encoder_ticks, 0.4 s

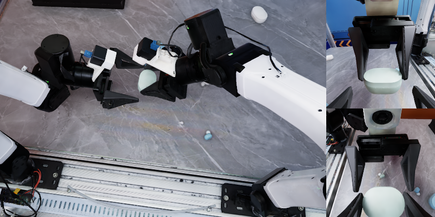R joints 38 82 54 -21 -39 -38, 220 3 159, 2 81 -58, 100 0 5, 59. L joints -24 94 21 66 64 9, 222 36 140, 1 -100 -5, -100 -1 -5, 88. Camera -99 -70 701, 42 5 -91, 13 -99 0
2483,2980,2664,1807,1607,1612,59,1771,3121,2291,2794,2780,2153,88

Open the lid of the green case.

2483,2980,2664,1807,1603,1611,53,1769,3131,2293,2804,2774,2149,88
